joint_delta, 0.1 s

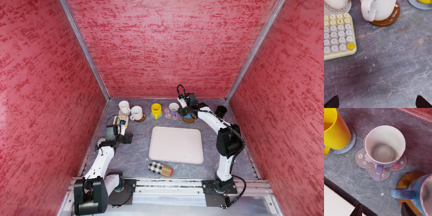R joints 22 110 93 -34 -5 -5, 470 -100 161, 54 31 -78, 48 -88 -1, 46. L joints 6 59 32 -20 12 11, 295 301 111, 68 -13 -72, -18 -98 0, 92. Camera -149 37 928, 64 1 -76, 1 -100 0

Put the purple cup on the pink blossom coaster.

R484444420545519521509 L500500500500500500501
